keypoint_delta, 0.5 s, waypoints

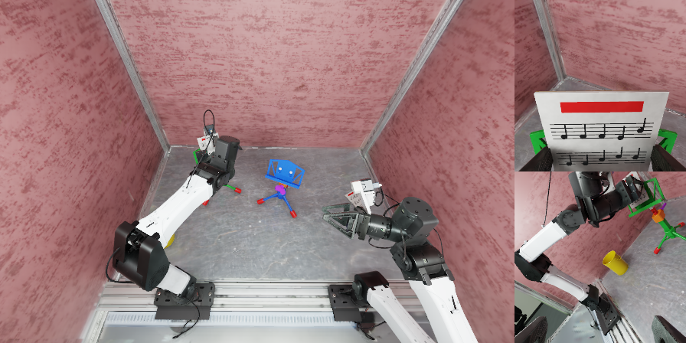R 205 501 264, -94 9 32, 29 72 64, 85. L -154 546 546, -38 35 86, 91 -1 41, 77. Camera 863, 2 78 63, 100 -3 0

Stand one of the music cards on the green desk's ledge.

R500500500499497497501503503 L501518505495506493512505504
